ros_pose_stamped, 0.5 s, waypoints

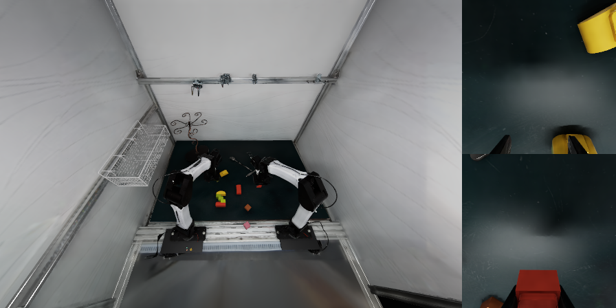R 272 -136 78, 1 2 -100, 2 -100 -2, 31. L 310 179 71, 1 -1 -100, 1 -100 1, 53. Camera -133 65 886, 64 -1 -77, -2 -100 0
right_pose: {position: {x: 0.2715, y: -0.1363, z: 0.0775}, orientation: {x: -1.000, y: -0.011, z: -0.004, w: 0.008}}
right_gripper: {position: 0.0307}
left_pose: {position: {x: 0.3102, y: 0.1794, z: 0.0706}, orientation: {x: 1.000, y: 0.007, z: 0.006, w: 0.003}}
left_gripper: {position: 0.0526}

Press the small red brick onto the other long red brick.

right_pose: {position: {x: 0.2573, y: -0.0336, z: 0.0812}, orientation: {x: -1.000, y: -0.002, z: -0.010, w: 0.017}}
right_gripper: {position: 0.0000}
left_gripper: {position: 0.0540}
